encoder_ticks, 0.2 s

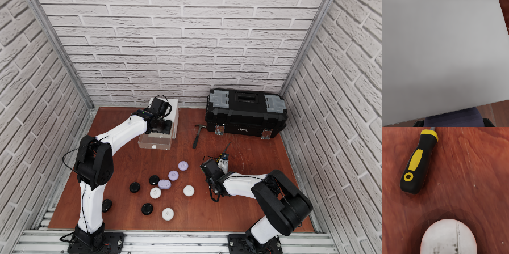R joints 36 89 32 -7 29 46, 288 -198 17, 58 -18 -79, -29 -96 0, 61. L joints -26 122 103 -39 -6 -12, 491 77 123, 51 -16 -84, -23 -97 4, 42. Camera -116 -48 884, 63 -1 -78, 1 -100 1
2460,3065,2415,1968,2377,2575,61,1748,3433,3218,1606,1983,1910,42

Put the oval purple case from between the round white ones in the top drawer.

2460,3066,2415,1969,2376,2575,62,1752,3436,3223,1612,1984,1919,31
